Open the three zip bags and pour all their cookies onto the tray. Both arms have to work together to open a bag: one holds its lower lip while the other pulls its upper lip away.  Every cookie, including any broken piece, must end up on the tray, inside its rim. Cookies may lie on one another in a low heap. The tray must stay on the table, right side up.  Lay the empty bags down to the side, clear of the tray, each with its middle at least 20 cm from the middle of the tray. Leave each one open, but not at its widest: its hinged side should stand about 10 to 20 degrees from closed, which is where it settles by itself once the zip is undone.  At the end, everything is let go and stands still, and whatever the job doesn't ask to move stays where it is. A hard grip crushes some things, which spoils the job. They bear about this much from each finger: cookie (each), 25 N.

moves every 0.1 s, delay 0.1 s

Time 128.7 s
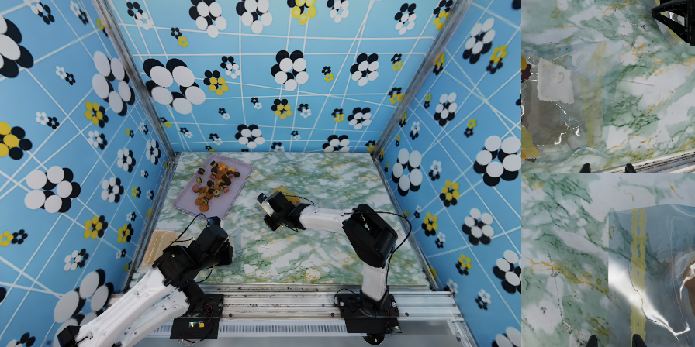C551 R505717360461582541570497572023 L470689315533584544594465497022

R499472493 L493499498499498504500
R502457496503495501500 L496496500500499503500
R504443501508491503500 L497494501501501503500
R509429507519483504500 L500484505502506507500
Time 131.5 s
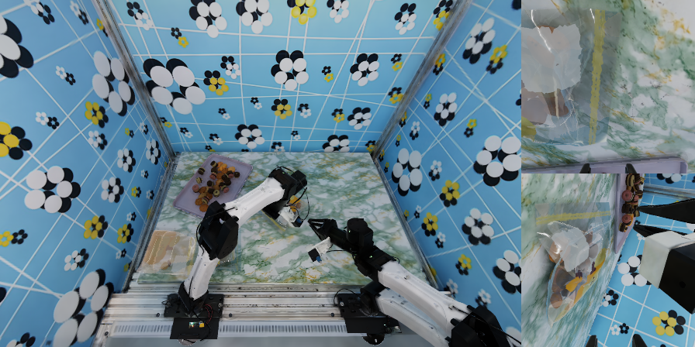C551 R545688341434534567463408510023 L509697355484597517438503421022

R498475507509501504500 L500521502497508504500
R498482505506501503500 L499515499497505504500
R500490503504501502500 L497514498497503504500
R500496502 L496514496496502505500
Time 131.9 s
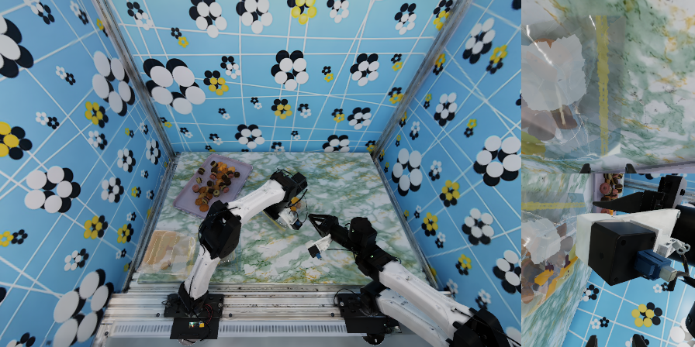C551 R544682342433525569466406502023 L510700357485597519432504427022

R501498501 L496513495496502505500
L496513495496502505500
L496513495496502505500
R501502500 L495511496497501504500
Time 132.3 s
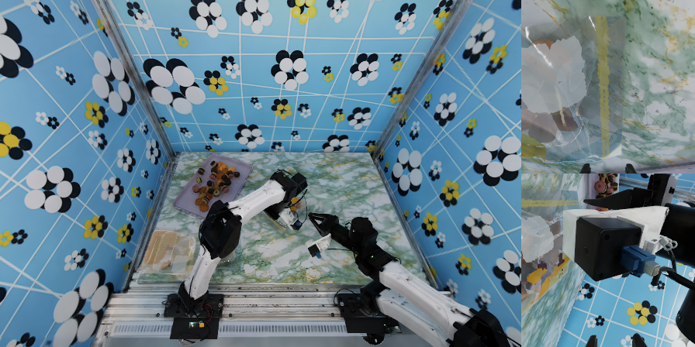C551 R544680343432524570467406500023 L510701357485597518432503427022

R501502500 L495508496497501503500
R500502500 L496503497
R500503500 L498500498
R500502500 L499500498
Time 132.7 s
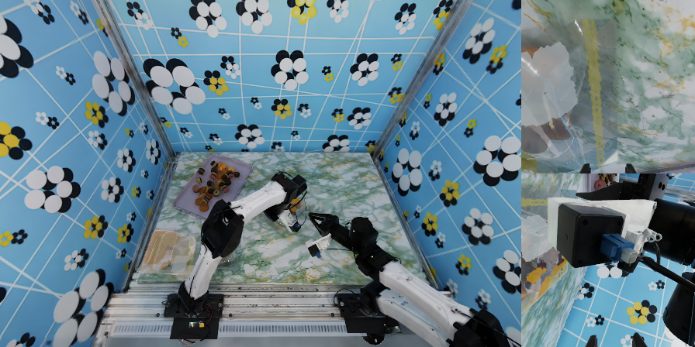C551 R544680343433523570467406500023 L509704356482597517431500428022

R500502500
R500502500
R500502500
R500502500
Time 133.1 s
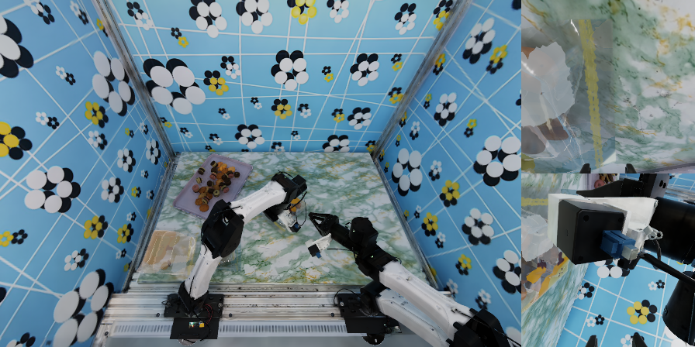C551 R544680343433523570467406500023 L509704356482597516431499428022

L501506502501498500500
L501513503
L500521505501497500500
L501525508502496500500
L503523510503496499500
L504518510504496498500
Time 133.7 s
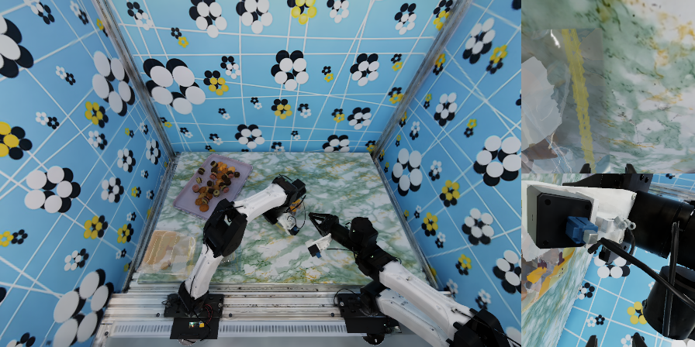C551 R544680343433524570467406500023 L508710355479597514431495428022

L503514510504497497500
L502510510504497497500
L501509510504497497500
L500509510503497497500
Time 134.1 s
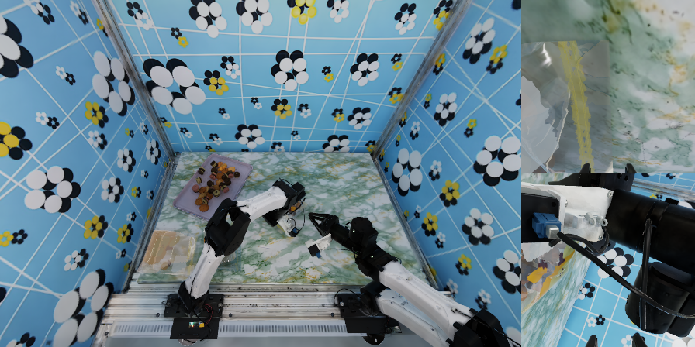C551 R544680343433524570467406501023 L508715356479597514432496427022

L500510509503497498500
L501507508503498498500
L501506507503498498500
L501508508503498498500
